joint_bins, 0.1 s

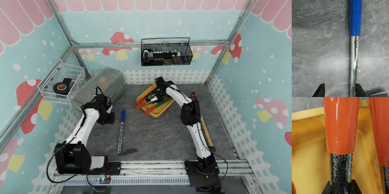R joints 25 143 133 -63 -23 -95, 471 -14 77, 7 46 -89, 83 46 31, 22. L joints -2 77 64 -66 5 -2, 257 281 139, 16 -11 -98, 1 -99 11, 39. Camera -122 42 882, 62 0 -78, -1 -100 0

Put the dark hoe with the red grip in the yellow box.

128 129 127 129 128 128 0 128 128 128 128 128 128 107
